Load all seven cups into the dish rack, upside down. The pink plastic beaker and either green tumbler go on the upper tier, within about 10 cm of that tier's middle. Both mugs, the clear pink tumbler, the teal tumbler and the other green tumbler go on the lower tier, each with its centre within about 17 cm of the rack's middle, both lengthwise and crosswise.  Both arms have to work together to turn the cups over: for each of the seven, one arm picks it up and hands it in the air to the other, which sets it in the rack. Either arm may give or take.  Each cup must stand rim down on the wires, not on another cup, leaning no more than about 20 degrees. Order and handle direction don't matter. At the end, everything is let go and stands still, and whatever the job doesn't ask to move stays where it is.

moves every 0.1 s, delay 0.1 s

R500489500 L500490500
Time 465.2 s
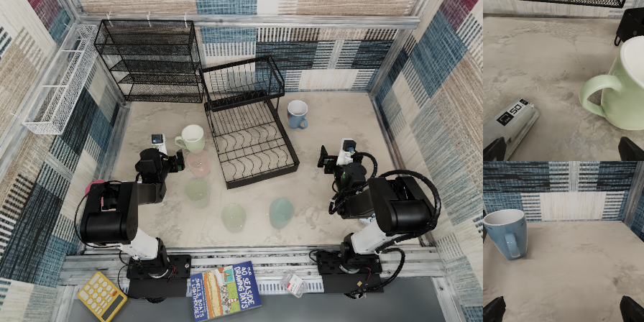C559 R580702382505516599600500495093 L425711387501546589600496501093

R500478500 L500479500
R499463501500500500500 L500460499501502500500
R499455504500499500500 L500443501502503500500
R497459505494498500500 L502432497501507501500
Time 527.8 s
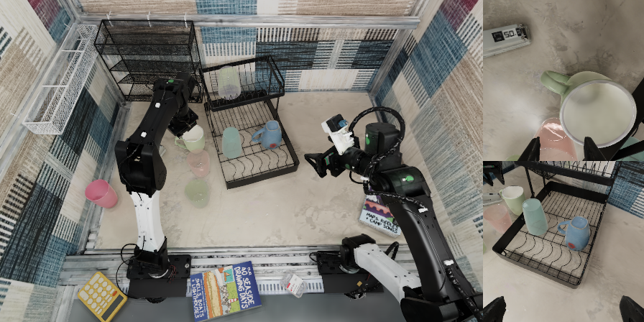C559 R549657353448553567579500562093 L441695395486598515570499572037

L497534504
L499526507503500500500
L501518508505500500500
L501515506504500500500
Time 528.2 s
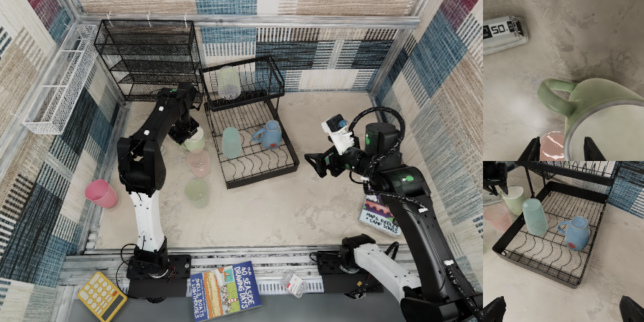C559 R549657353448553567579500562093 L440704395486598513569501572037

L500514503
L500511503
L500508502
L500509501
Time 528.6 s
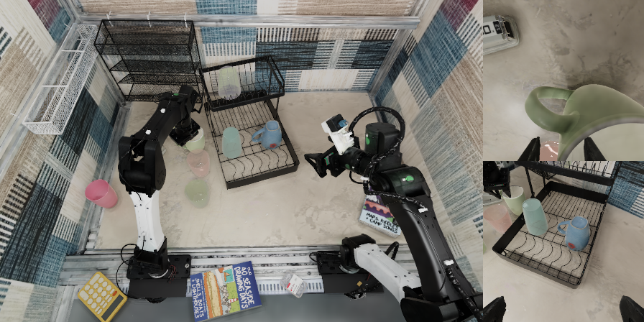C559 R549657353448553567579500562093 L440709396486598515569499572037

L500510500
L499511498
L499509498
L499508498
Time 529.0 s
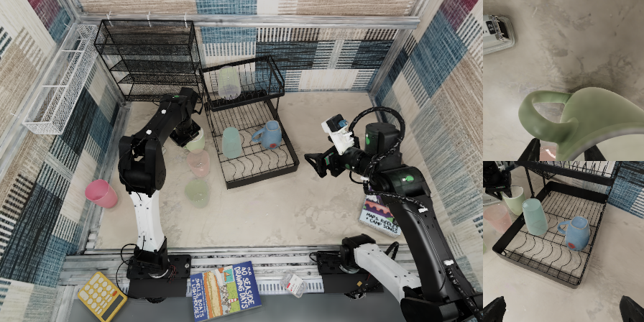C559 R549657353448553567579500562093 L440710396486598515569498572037

L499505499501500500464
L499505498500500500464
L499504498500500500485
L500502499501500500492
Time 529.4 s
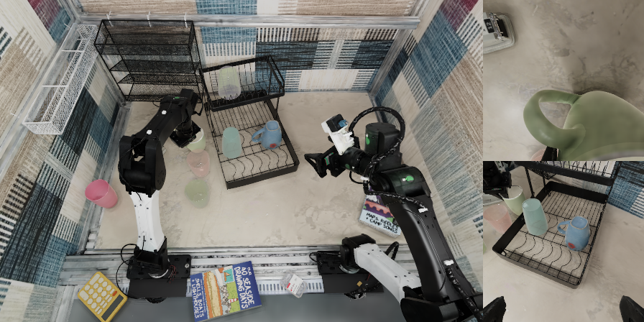C559 R549657353448553567579500562093 L440711396486598515569499572009

L500502499501500500492
L500502499501500500492
L500503499
L500502500
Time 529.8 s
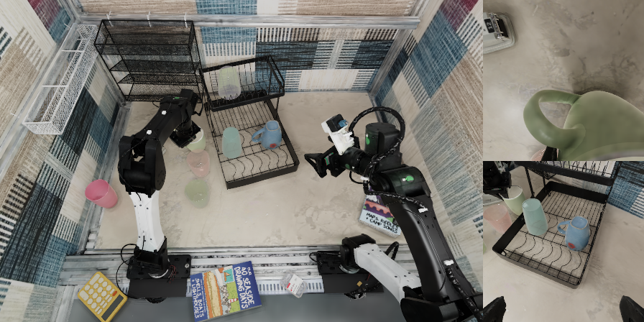C559 R549657353448553567579500562093 L440711396486598515569498572009

L500502500
L500502500
L500502500
L500502500
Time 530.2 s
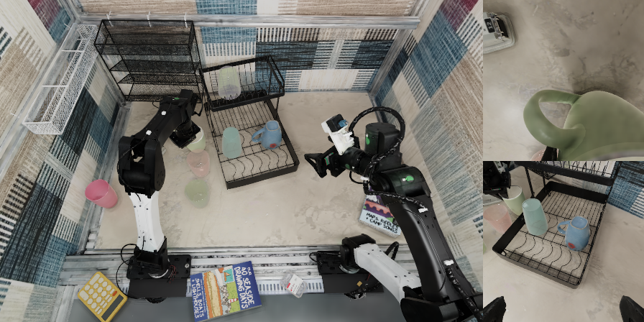C559 R549657353448553567579500562093 L440711396486598516569498572009

L500502500
L500502500
L500502500
L500502500
L500502500
L500502500
L500502500
R495501500499500501500 L500491501
R489502500498501501500 L500480501500501500492
R487503500496502502500 L498465501501504500492
R486503500494502502500 L497451503502506500492
R490501502493504503500 L497442505505508500492
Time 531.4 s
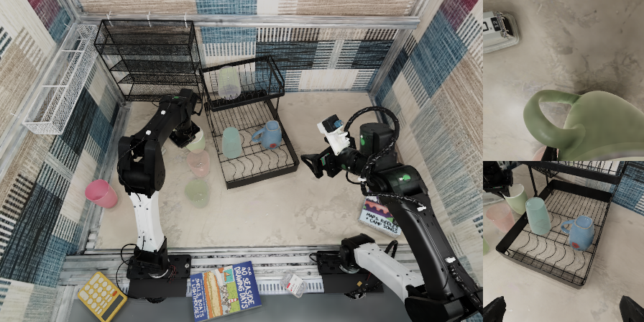C559 R546658353447555565579501562093 L440709395486598515570499572009

R491500501491504503500 L497438504507513500492
R492501499490504504500 L497437499507517501492
R494503497490504503500 L497441496507517501492
R494504495489504503500 L500436496511520501492
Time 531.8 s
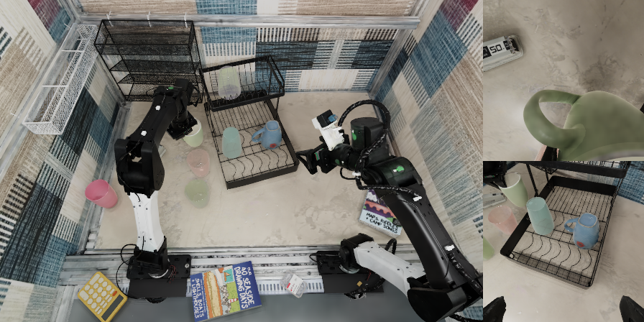C559 R543658355448558563581509559093 L438699397486598517578500563009

R493505495487504503500 L502433496515523500492
R492506495485504504500 L505434494517526501492
R492507495484504504500 L507440493517528502492
R492507494484504504500 L510449493517528503492
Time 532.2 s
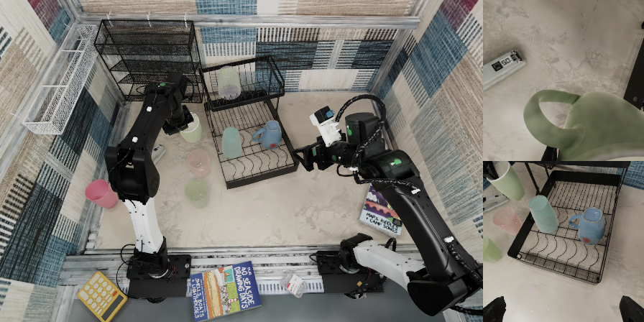C559 R541659355448563558582518554093 L438687394490595528589496545009

R491507493484503504500 L513455495517529504492
R491506492484503504500 L516459496518529505492
R490506491483503504500 L519457497520529505492
R490506491483503505500 L522456497521529505492
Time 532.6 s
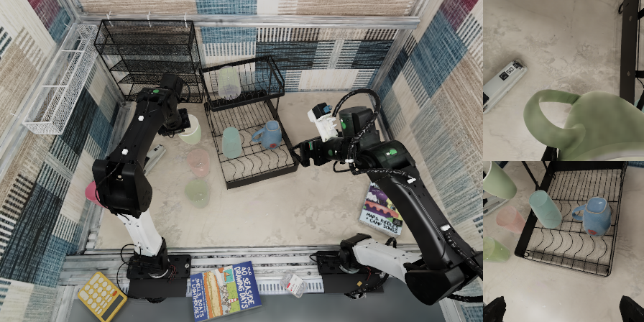C559 R539659355449568553584527547093 L440683390493593536598499521009

R489507490483502505500 L522455497522529505492
R489507490483502505500 L522455498523528505492
R488507490483502505500 L522457498523528505492
R488506490483502505500 L523457498524528506492
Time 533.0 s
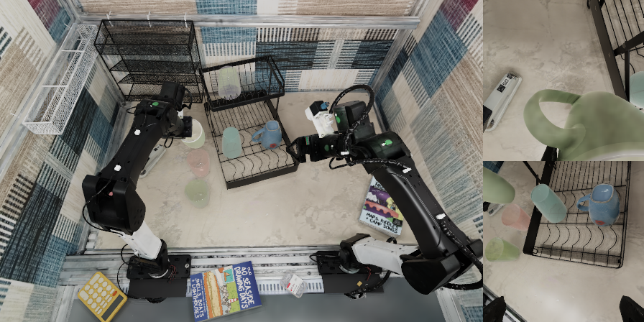C559 R537660355448571547584535541093 L444680386497589545600504498009

R488506490483502505500 L524458498524527506492
R488505490482502505500 L525458498525527506492
R487505489482502505500 L526457498525527506492
R487505489483502504500 L525458499525525506492
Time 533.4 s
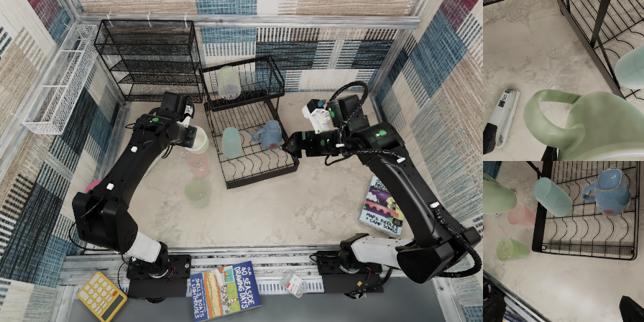C559 R534660356446575539584544532093 L448678381503584555596514474009

R489506488484501504500 L524458500525522505492
R490505489486501503500 L521458502523519504492
R493505489489500503500 L516459506520513501492
R494504490491500502500 L514459507519511499492
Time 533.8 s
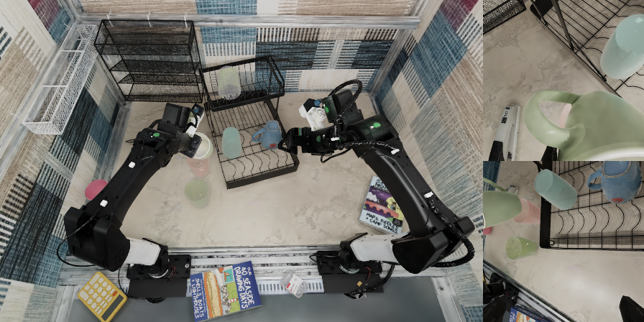C559 R531661355444577532583551524093 L453677377509578562586525455009

R494504490491499502500 L514461506519510499492
R493504491491499502500 L515462503518511499492
R493504491491499502500 L516461503519511499492
R493504491490499502500 L516460504519511499492
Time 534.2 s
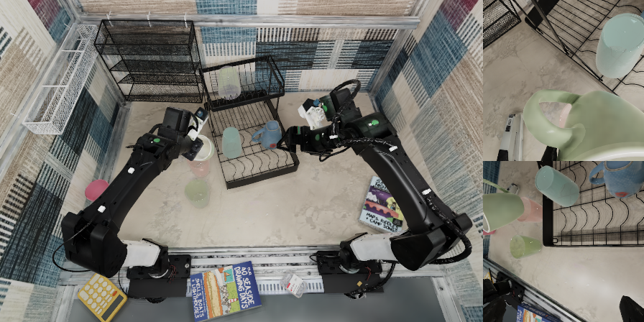C559 R530661355443577530582553521093 L455677376511576564582529451009

R494503491492499502500 L514460505518509498492
R495503491493499501500 L512460506516507497492
R496504491494499501500 L509460508515505496492
R496504491495498500500 L509461508514504495492
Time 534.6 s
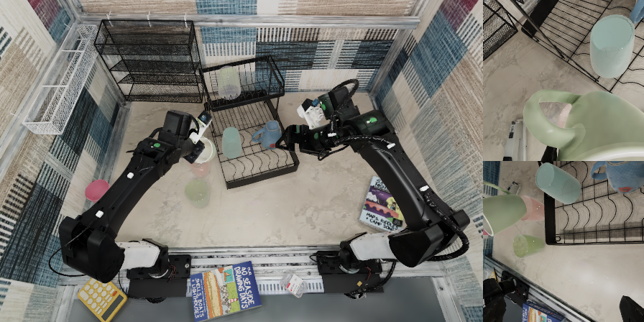C559 R529661355443577527582555518093 L456677375514574566578534447009

R496504491495498500500 L508462508514503495492
R497503493496498500500 L508462508514503494492
R499502495 L508465507513502495492
R500501498 L506472506510501496492
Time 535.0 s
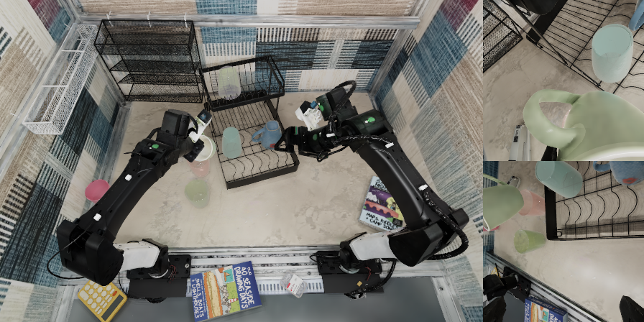C559 R528662353442578523581555517093 L457672375516568571577536448009

L505482505506501497492
L503490505503500498492
L501495503
hold
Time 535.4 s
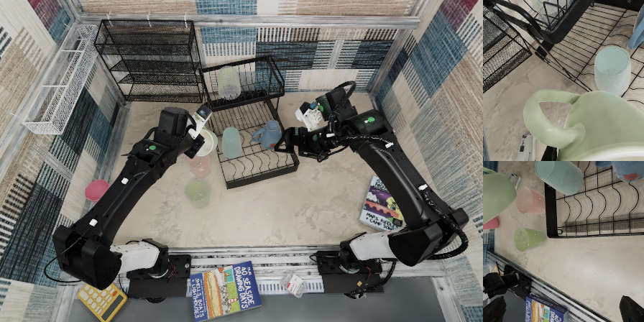C559 R528662353442578523581556517093 L458667377518564575578537449009

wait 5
L500502500
L500502500
L500502500
L500503500
L500503500
L500503500
L499502500
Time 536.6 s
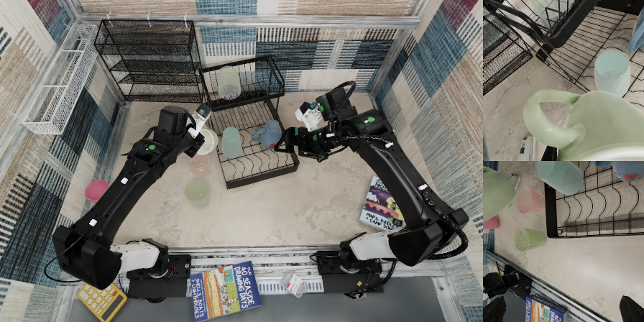C559 R528662353442578523581556517093 L459667377519564575578537449009

R497500500497501501500 L506501494503506504492
R494500500493502502500 L512500488508512508492
R491500499489503503500 L517500483512517511492
R489502497486504504500 L518500480515519513492
